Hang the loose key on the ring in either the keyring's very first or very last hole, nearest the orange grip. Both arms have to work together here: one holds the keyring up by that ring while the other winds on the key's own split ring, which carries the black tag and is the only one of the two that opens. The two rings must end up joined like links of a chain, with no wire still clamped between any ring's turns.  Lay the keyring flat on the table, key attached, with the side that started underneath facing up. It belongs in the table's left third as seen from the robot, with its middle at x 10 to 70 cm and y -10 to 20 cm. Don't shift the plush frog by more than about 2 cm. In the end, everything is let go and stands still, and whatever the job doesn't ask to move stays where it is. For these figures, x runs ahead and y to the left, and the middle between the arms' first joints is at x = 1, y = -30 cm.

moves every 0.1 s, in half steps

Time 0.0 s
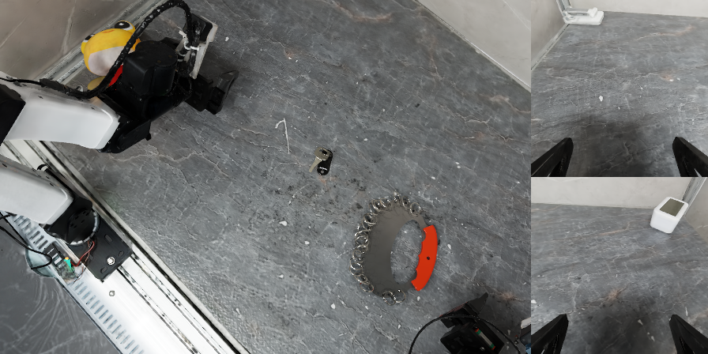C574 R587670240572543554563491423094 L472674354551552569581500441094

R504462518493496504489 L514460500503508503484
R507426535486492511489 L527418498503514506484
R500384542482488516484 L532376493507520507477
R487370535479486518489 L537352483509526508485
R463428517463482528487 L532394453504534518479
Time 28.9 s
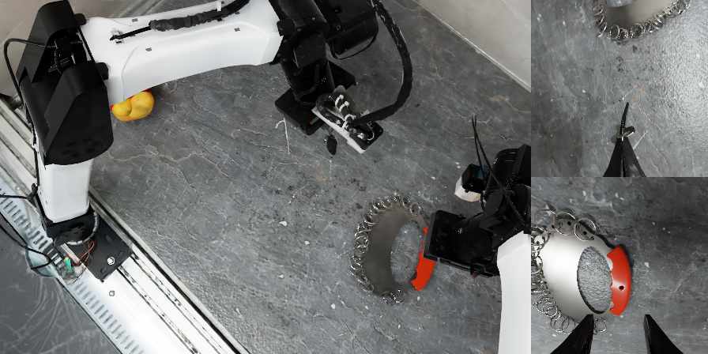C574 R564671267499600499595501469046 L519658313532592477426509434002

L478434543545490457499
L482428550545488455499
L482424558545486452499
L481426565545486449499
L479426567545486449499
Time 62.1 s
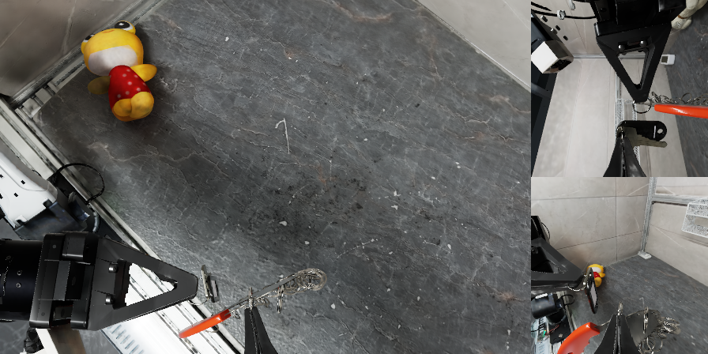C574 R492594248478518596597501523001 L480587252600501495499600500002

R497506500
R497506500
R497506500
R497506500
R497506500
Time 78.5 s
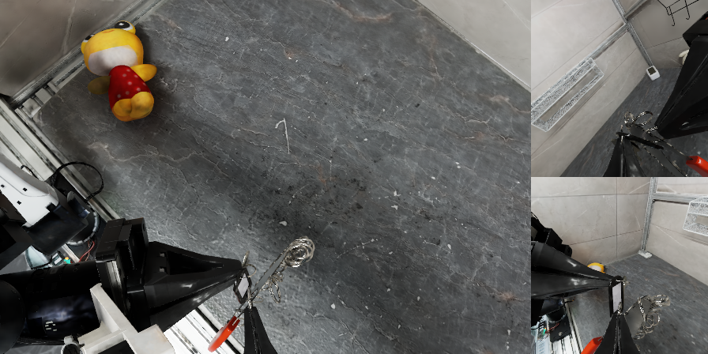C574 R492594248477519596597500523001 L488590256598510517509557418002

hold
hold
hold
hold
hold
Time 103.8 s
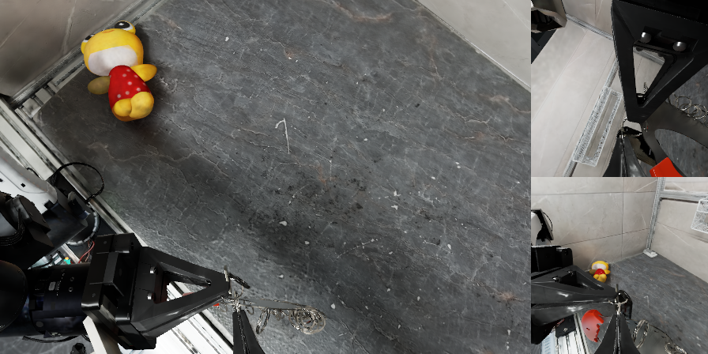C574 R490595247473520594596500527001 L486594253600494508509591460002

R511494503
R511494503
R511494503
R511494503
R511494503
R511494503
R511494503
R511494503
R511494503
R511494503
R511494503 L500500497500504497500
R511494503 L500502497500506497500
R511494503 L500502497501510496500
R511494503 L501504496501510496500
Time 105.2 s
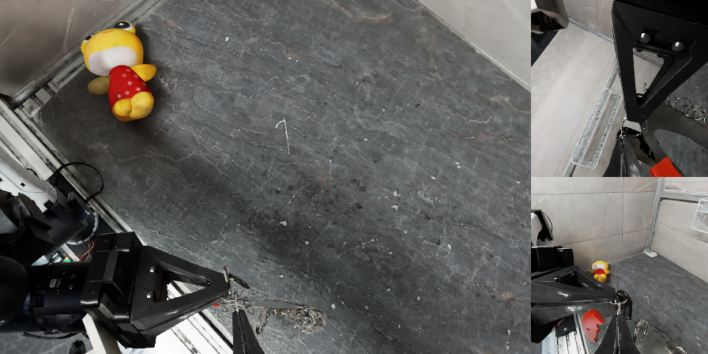C574 R489595247473520594596500527001 L485594253600492505509591459002

R511494503 L501504496503508497500
R511494503 L501504496
R511492503 L501502496
R511494503 L501502496
R511494503 L501502496
R511494503 L503502497
R511494503 L501502496
R511494503 L501502496
R511494503 L501502496
R511494503 L503502497
R511494503 L501502496
R511494503 L501502496
R511494503 L501502496
R510494501 L500502497501506499500
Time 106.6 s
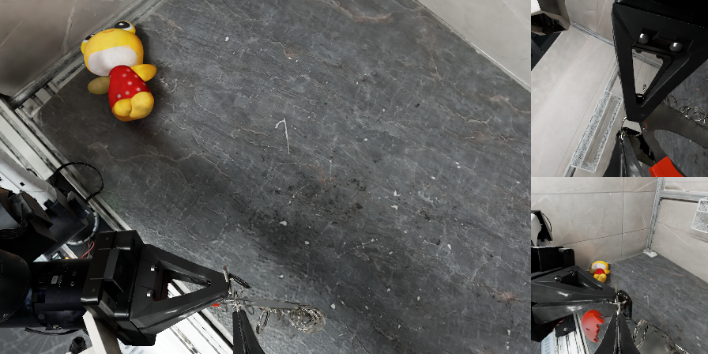C574 R490595247473520594596500527001 L485594253600491504510591459002

R511494503 L499502496503510497500
R511494503 L496502496503514494500
R511494503 L496502496503514494500
R511494503 L496502496503512497500
R511492503501506501500 L499502496501508499500
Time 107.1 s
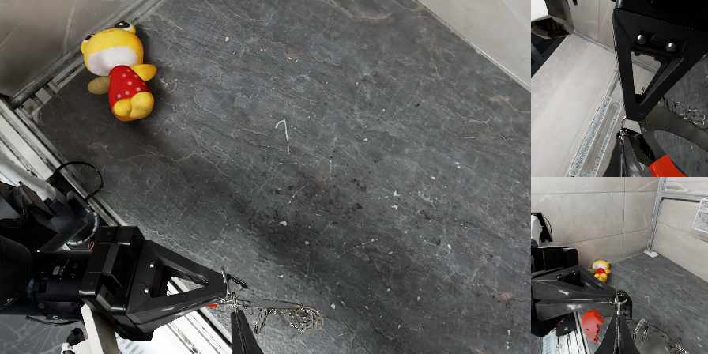C574 R489595247473520594596500528001 L485595253599488498510591459002

R514492503501506501500 L499502496
R513492504501506501500 L499502496
R514492503501506501500
R513492504501506501500
R513492504501506501500
R514492503501506501500
R514492503501506501500
R513492504501506501500
R513492504501506501500
R514492503501506501500
R514492503501506501500
R514492503501506501500 L500502497500506506500
R514492503501506501500 L500504500499508510500
R513492504501506501500 L500504500497510514500
R514492503501506501500 L500504503497510517500
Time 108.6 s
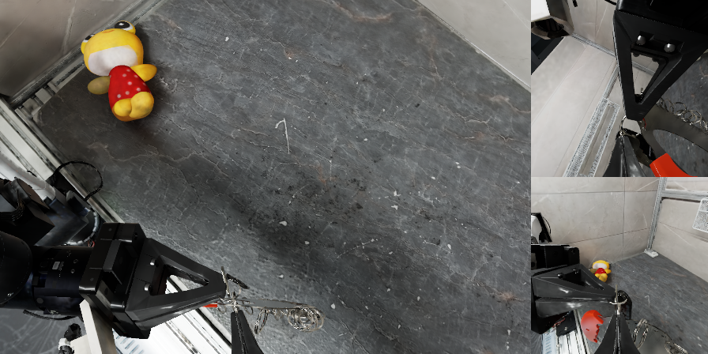C574 R489596247473520594596500528001 L485595253599490495507591458002

R514492503501506501500 L500506503497510520500
R513492504501506501500 L501506504497510520500
R511492503501506501500 L500508503499506516500
R511492503501506501500 L500508503499504513500
R511492503501506501500 L499508504500502508500
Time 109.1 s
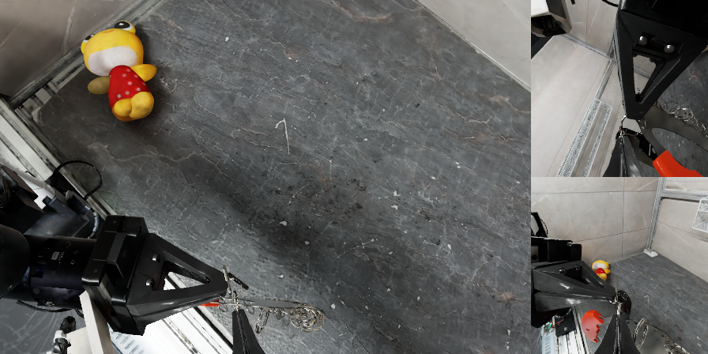C574 R489596247473520594596500528001 L485595253600497491499590456002

R511492503501506501500 L499506504501502507500
R511492503501506501500 L500506503501502507500
R511492503501506501500 L500506503501500507500
R511490503501506501500 L500506503501500507500
R513492501501506501500 L500506503503500506500
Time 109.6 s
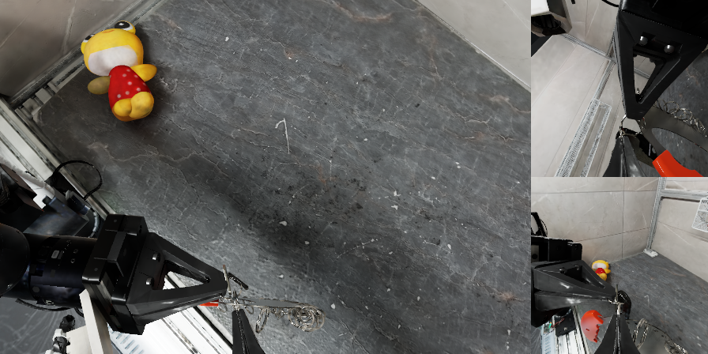C574 R489596247473520594596500528001 L485595253600498490498590456002

R513490501501506501500 L500506503503500506500
R513492501501506501500 L500506503503500506500
R513490501501506501500 L500506503503500506500
R510492501501506501500 L500506503503500506500
R510492501501506501500 L500506503503500506500
R511492503501506501500 L499506504503500506500
R510492501501506501500 L497508509503500506500
R510492501501506501500 L497510511503500506500
R513492501501506501500 L496510513503500506500
R511490500501506501500 L497510511
R511490500501506501500 L497510511
R511490500501506501500 L497510511
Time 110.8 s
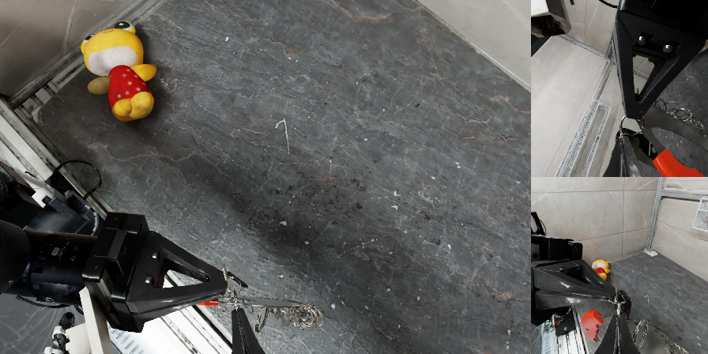C574 R489596248473521594596500528001 L485595253599498489497590456002

R511490500501506501500 L497510511
R511490500501506501500 L497510511
R511490500501506501500 L497508511
R511490500501506501500 L497508511
R511488500501506501500 L499508510
R511490500501506501500 L499508510
R511490500501506501500 L499508510
R511488500503506503500 L499508510
R511488500503506503500 L499508510
R511488500503506503500 L499508510
R511488500501506501500 L499508513500502503500
R511490500501506501500 L499508516501506501500
R511490500501506501500 L497508517501510499500
R511488500503506503500 L496506518503512497500
R513488499503506503500 L496506518503506500500
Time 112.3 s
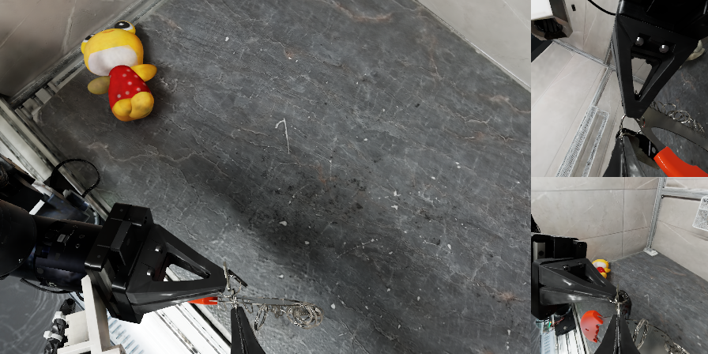C574 R489596248473521594596500528001 L485596254598497481495590457002

R514486497504506501500 L497504514
R514486497504506501500 L497504517
R514486497504506501500 L497504517
R514486497504506501500 L499504516
R514486497503506503500 L497504517501494501500
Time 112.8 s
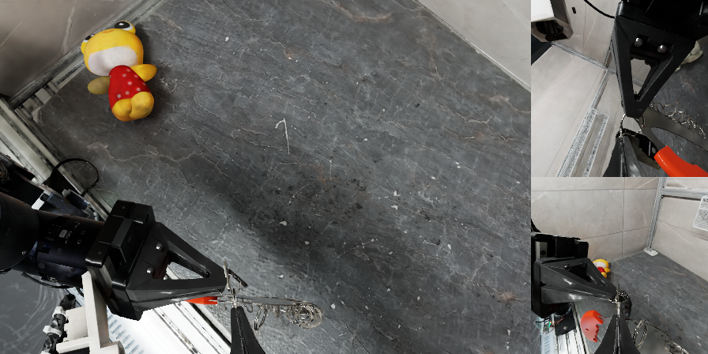C574 R489596248473521594596500528001 L485596254598496480494590457002

R514486497504506501500 L497504517501494501500
R514486497504506501500 L499504516501494501500
R514486497504506501500 L497502517501494501500
R514486497504506501500 L497502517501494501500
R514486497503506503500 L499502516501494501500
R514486497504506501500 L499504516501494501500
R514486497504506501500 L497504517501494501500
R514486497503506503500 L503500514503488500504
R514486497504506501500 L506498511503482497500
R514486497504506501500 L510496510503476497500
R514486497503506503500 L511490511500472494500
R514486497503506503500 L514484511500470492500
R511488497503504503500 L516482510500470492500
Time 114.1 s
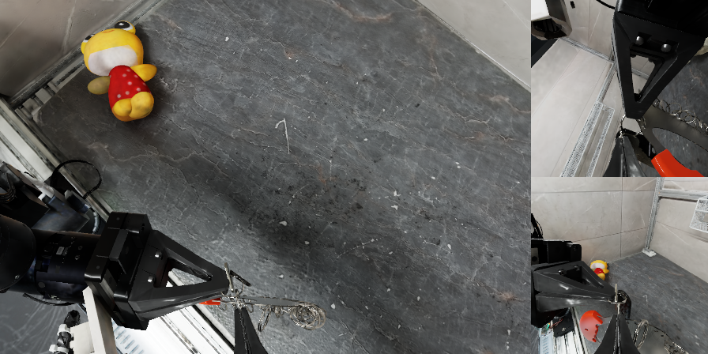C574 R490596248475520595597500526001 L486595253599494490501591458002

R507490499 L514482511500468494500
R503494500 L514482511497466497500
R497496500 L511480514497460506500
R496496499 L513478515496454510500
R490496499 L509478517496464510500
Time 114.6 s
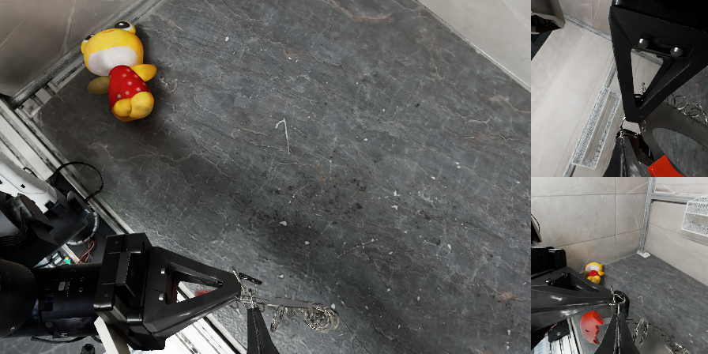C574 R493594248479519596598500522001 L488593252599496509507591460002

R486500500499494501500 L503482520496476504500
R482502499497492500500 L500490520496484501500
R479502499497490500500 L500494517496488501500
R480502497497490500500 L499492516496490501500
R482502496499490499500 L500494514496490501500
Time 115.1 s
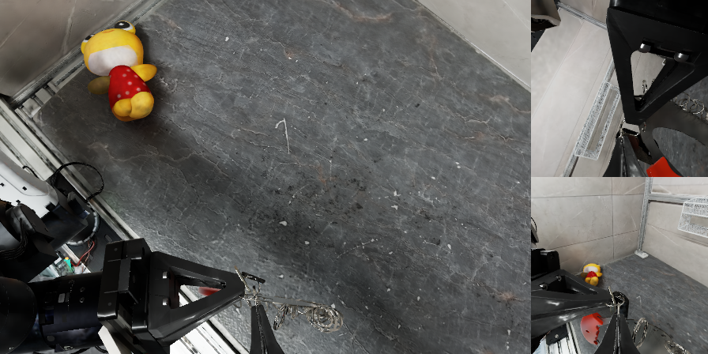C574 R493594248480518596598500520001 L489593253599498514508591460002

R482504496499490499500 L501494513499492501500
R484506496499490499500 L501496513499492501500
R486506497499492499500 L501496513499492499500
R487506496499492499500 L503496508499494499500
R487506496499492499500 L501496507
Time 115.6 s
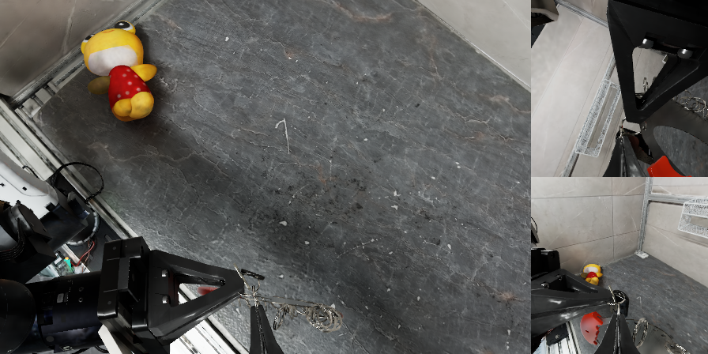C574 R493594248480518596598500520001 L489593253599499516508591460002

R489506497499492499500 L501496507
R489506497499494499500 L500494506
R491506497 L500496503
R491506497 L500496500
R491506497 L500496500
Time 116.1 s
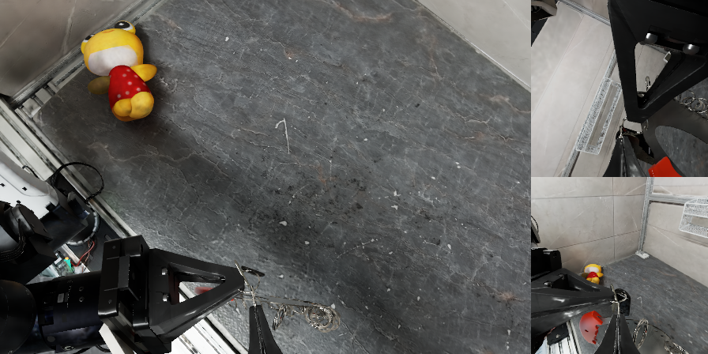C574 R493594248479518596598500521001 L489593254598499517508591460002

R493506499 L500496500
R493506499
R493506499
R494506497
R496506499
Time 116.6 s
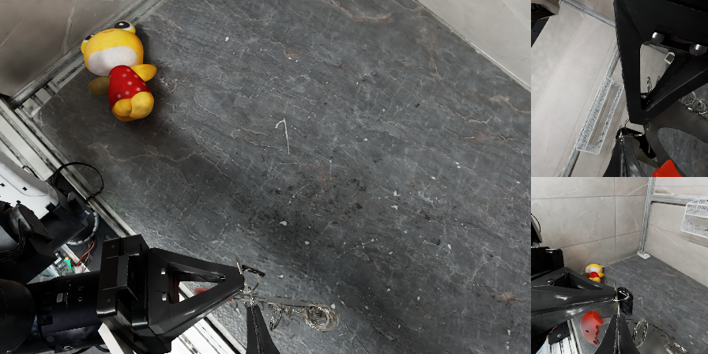C574 R492594248478518596597500523001 L489592254598498518509591460002

R497506500
R503506500
R507508501
R507508501
R507508501
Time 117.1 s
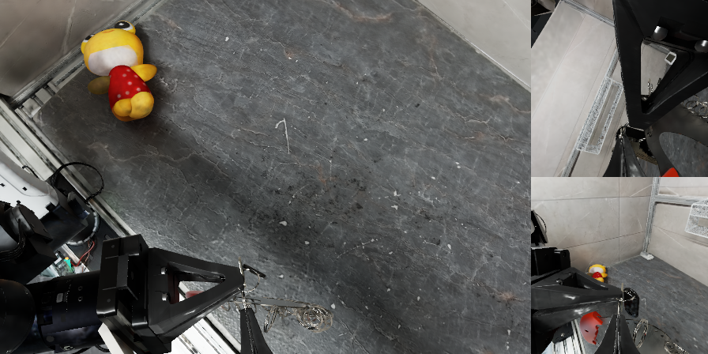C574 R491593248476518595597501525001 L489592254598498518509591460002

R507508501
R506510503
R504508501
R504508501
R504508501
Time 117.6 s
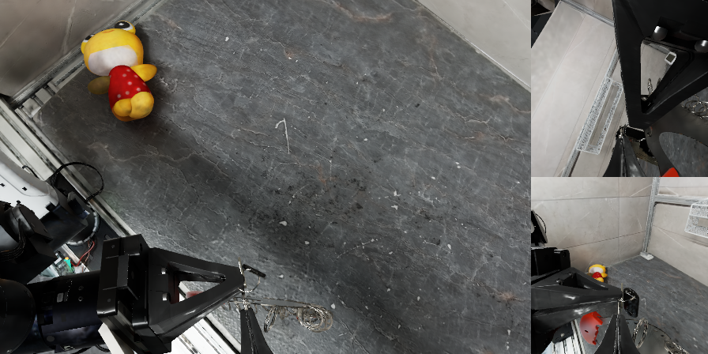C574 R491593248476518595597501525001 L489592254598498518509591460002

R504508501
R504508501
R504508501
R504508501
R504508501
